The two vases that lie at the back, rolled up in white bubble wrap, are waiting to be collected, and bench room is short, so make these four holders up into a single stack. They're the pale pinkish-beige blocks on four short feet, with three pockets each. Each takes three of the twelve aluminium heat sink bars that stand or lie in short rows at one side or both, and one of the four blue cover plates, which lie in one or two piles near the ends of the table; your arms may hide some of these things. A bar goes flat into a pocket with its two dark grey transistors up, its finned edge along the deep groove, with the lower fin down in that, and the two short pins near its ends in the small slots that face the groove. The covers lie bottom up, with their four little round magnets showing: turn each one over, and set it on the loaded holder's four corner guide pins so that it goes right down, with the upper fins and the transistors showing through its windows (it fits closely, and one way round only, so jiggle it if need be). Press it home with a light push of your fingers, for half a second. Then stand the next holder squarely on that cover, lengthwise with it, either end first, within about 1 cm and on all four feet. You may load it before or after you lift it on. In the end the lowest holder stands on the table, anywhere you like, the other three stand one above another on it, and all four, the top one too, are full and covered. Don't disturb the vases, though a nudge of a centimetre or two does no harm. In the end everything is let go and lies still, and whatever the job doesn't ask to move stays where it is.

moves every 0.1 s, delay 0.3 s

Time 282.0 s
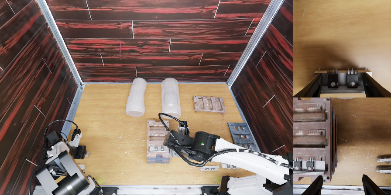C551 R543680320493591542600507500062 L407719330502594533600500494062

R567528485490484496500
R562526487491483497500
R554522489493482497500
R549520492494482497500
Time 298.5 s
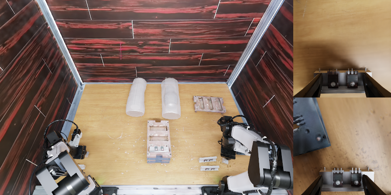C551 R613717326531594489465501406062 L407719330502594533600500494062

R499503497
hold
hold
hold
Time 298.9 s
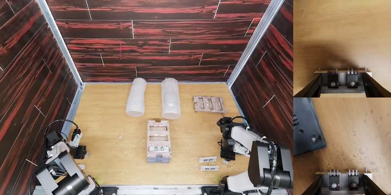C551 R613718325531594488465499406062 L407719330502594533600500494062

R499501500500500501460
R499500500500500501460
R499500498499500501460
R499500499499500501460
R499500499500500501460
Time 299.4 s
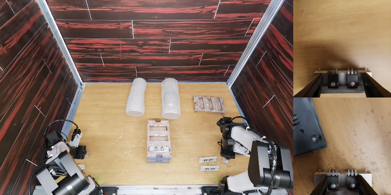C551 R613719325531594488465500406045 L407719330502594533600500494062

R499500498499500501460
R498486490496500501490
R497472482492500501490
R492454485493496501490
R489439494498493498490
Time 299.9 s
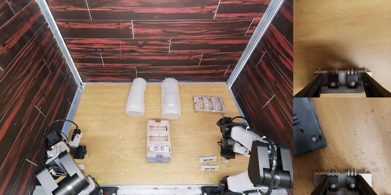C551 R613719325531594488465500406044 L407719330502594533600500494062

R472436505503482496490
R457440508505473495490
R445449507505466495490
R443455508506464494490
